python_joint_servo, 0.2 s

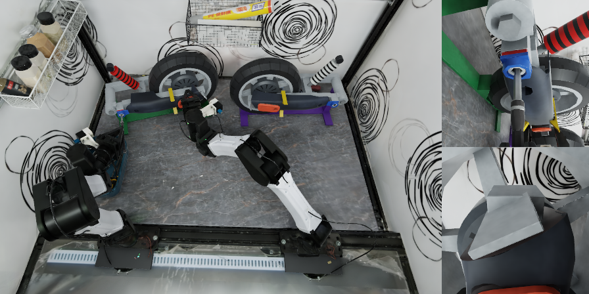R joints 49 143 98 44 33 91, 503 133 146, 96 27 -2, -2 0 -100, 56. L joints 30 82 14 56 44 -71, 340 365 148, 96 -25 -14, 8 -22 97, 10. Camera -130 -11 886, 49 2 -87, 3 -100 0
right.servo_j([0.862, 2.496, 1.707, 0.762, 0.583, 1.594])
right.gripper.move(0.056)
left.servo_j([0.522, 1.425, 0.249, 0.981, 0.764, -1.244])
left.gripper.move(0.010)

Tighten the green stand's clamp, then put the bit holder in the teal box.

right.gripper.move(0.015)
left.servo_j([0.491, 1.304, 0.301, 0.703, 0.687, -1.048])
left.gripper.move(0.000)
